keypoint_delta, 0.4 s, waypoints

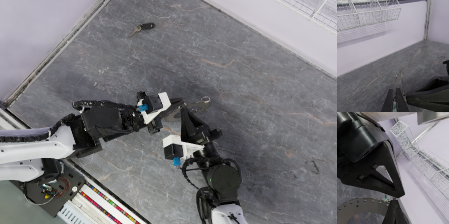R 42 596 166, -43 -9 90, 64 -73 23, 2. L 23 582 189, 92 9 39, 37 14 -92, 3. Camera 769, 0 96 27, 100 0 0

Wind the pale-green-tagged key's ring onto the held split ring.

R500498500500495501495502499 L500500500502501495498500504
